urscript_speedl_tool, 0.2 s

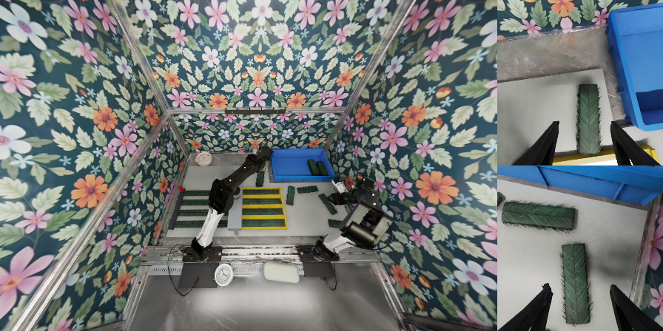R 517 802 402, -16 88 45, 96 4 26, 63. L 73 741 602, 7 80 60, 99 1 -14, 58. Camera 898, 0 77 63, 100 0 0

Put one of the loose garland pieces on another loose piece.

speedl(in_tool([-0.035, -0.008, 0.004, 0.02, 0.01, -0.04]), a=5) # right
rq_move(78) # right
speedl(in_tool([0.000, 0.000, 0.000, 0.00, 0.00, 0.00]), a=5) # left
rq_move(93) # left
